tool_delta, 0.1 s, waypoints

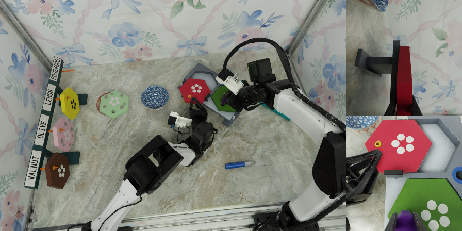R 179 717 447, -49 78 37, 62 2 78, 19. L 65 767 466, -14 1 99, 0 -100 1, 15. Camera 853, -2 88 47, 100 2 0

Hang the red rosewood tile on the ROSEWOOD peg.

R499500500499500500481 L506515494500500499485
